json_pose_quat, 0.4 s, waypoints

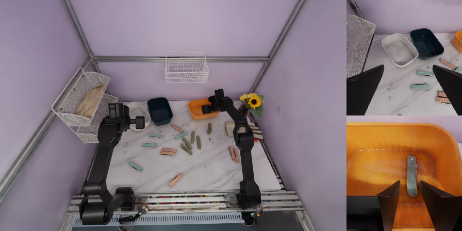R 609 -232 52, 53 11 -84, 19 -98 0, 34. L 349 300 271, 75 -1 -66, -2 -100 -1, 86. Camera -123 84 881, 63 -2 -77, -2 -100 1
{"right": {"position": [0.609, -0.232, 0.052], "rotation": [0.028, -0.955, -0.093, -0.279], "gripper": 0.034}, "left": {"position": [0.349, 0.300, 0.271], "rotation": [0.002, 0.912, -0.012, 0.410], "gripper": 0.086}}

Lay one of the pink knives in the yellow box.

{"right": {"position": [0.555, -0.133, 0.098], "rotation": [0.058, -0.930, -0.220, -0.289], "gripper": 0.035}}
